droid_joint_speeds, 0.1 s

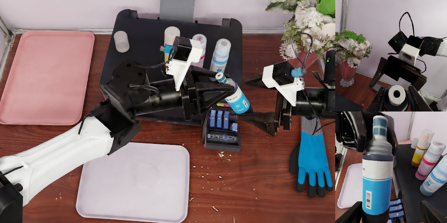R joints -4 79 72 -54 -67 -61, 304 -176 289, 27 90 -34, 96 -28 2, 80. L joints -43 98 70 36 39 -23, 304 -114 347, 14 -99 10, -94 -10 32, 32. Camera -4 1 830, 46 -1 -89, -1 -100 0

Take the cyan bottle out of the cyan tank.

[0.00, 0.00, 0.02, 0.01, 0.01, 0.01, 0.16, -0.07, 0.05, 0.09, -0.08, -0.06, 0.05, 0.83]
